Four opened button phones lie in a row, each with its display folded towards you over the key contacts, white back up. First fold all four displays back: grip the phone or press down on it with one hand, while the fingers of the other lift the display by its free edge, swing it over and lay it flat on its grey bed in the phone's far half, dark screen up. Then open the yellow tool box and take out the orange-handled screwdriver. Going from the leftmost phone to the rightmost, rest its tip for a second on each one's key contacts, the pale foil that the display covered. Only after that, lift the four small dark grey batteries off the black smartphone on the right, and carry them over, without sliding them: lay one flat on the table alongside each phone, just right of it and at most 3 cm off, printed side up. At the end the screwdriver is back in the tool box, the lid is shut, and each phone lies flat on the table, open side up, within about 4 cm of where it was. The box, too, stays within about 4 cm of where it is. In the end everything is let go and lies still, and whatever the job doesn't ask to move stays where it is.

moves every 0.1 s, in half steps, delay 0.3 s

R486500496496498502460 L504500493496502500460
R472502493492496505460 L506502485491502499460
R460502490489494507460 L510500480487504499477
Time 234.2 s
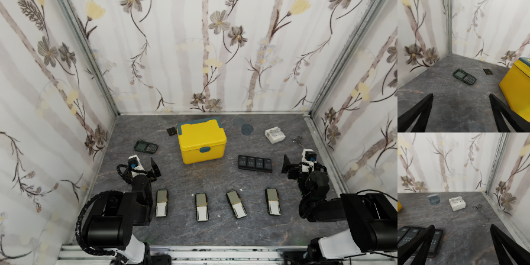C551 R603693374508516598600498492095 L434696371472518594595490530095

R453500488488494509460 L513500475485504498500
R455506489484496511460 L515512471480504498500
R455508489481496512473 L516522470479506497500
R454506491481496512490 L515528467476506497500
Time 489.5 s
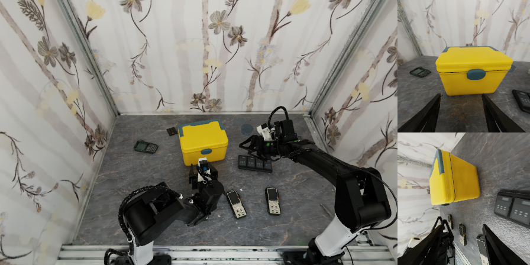C551 R547689381427559534563577501068 L498694366485516598599503514070

R498508499528458489500 L434506482481500496500
R500512504532452486500 L417504476480498495500
R502518504533450484500 L412496475481498493500
R501520498533450484500 L418500474481500493500
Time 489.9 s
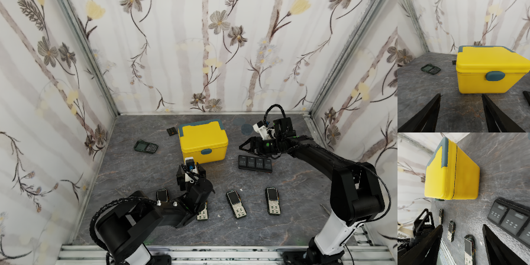C551 R547691382426561528567570523068 L486692364482522596598502518070

R500520496533450484500 L420510473479500497500
R499520495533450484500 L423514473477502496500
R499518497531448483500 L428514473476502497500
R501520498531450483500 L429514471476502497500
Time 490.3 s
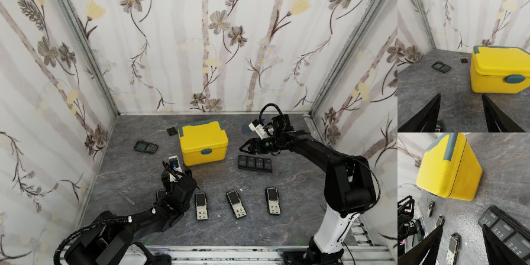C551 R548695384427565523567559546068 L471689361480528594598499521070

R502522497531450483500 L431516471476504497500
R504526493529452482500 L431518468475504499500
R506528494530452481500 L432518469475506499500
R505528496530452481500 L435518468475506499500
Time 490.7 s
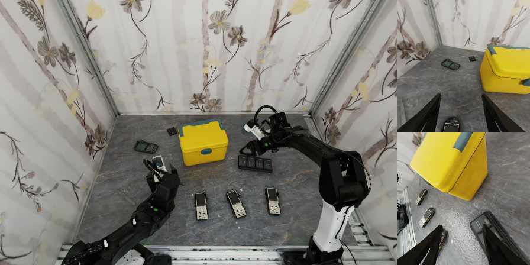C551 R548697385429568517558544568068 L458688359478535591597498525070

R504528493530452481500 L437514469476508497500
R504528493530452481500 L440510471477508496500
R504528493528452480500 L442500472480510495500
R501526494527454481500 L446488477482510494500
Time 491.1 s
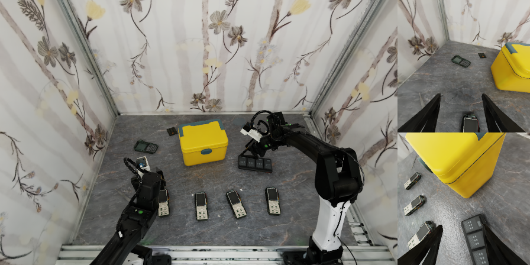C551 R549701386432572513545528585068 L445688355475544586596499528070

R500524493524460484500 L452480483487512495500
R496520488517466487500 L469480489491512495500
R494526490511474490500 L478482489493514496500
R493530491506480494500 L484484492495512497500
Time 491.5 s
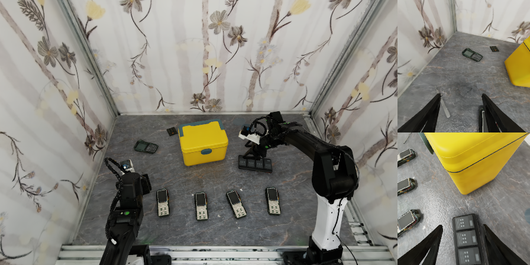C551 R551704387437577511529510595068 L431690350473554580595501532070

R493534491502486497500 L481482493497508498500
R493530489499490497500 L489480498499508497500
R493528489498492499500 L497478501501508498500
R492530486497492501500 L503478502504506498500
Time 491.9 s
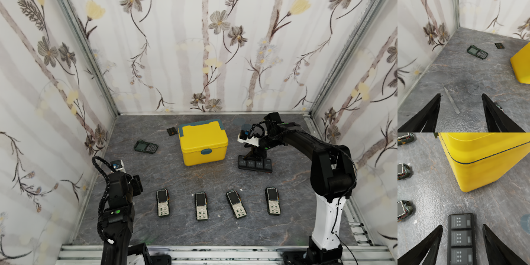C551 R551707388440579511519502598068 L425690348475559577595501531070

R491536483496494500500 L505478503505506499500
R491540483495494501500 L502478504505504499500
R491540483495494501500 L501476503507502500500
R490534485495494501500 L499478502506502501500
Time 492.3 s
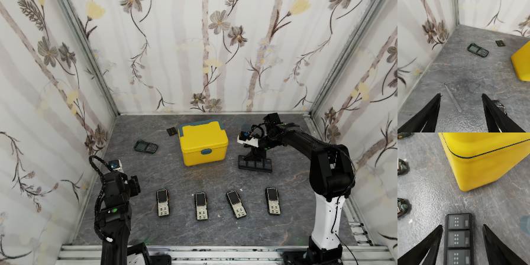C551 R552709388440579511518499598068 L424690347477561576596501529070

R491526483495494501500 L499484502
R491520483495494501500 L499492502
R491518483495496501500
R492518481493496500500
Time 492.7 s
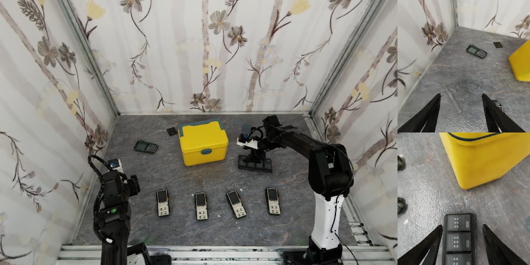C551 R552712388441580511517499598068 L424688348478559578596500527070

R492518481493496500500
R491514483495496501500
R495510485495496501500
R496504491
